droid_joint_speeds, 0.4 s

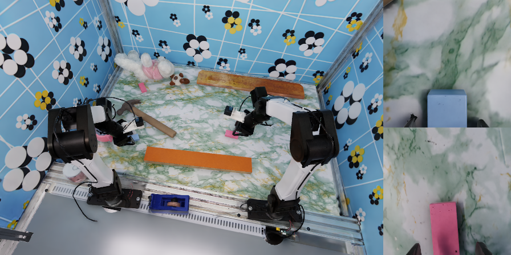R joints 12 103 64 -41 -23 -60, 332 -169 52, 10 41 -91, 96 -28 -2, 49. L joints 16 92 43 -35 25 80, 266 306 14, 18 -38 -91, -91 -42 0, 50. Camera -193 13 851, 54 2 -84, 8 -100 2

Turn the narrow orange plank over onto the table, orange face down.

[-0.14, -0.06, 0.00, -0.04, -0.09, 0.30, 0.45, -0.12, -0.18, 0.29, -0.48, -0.04, -0.09, 0.45]
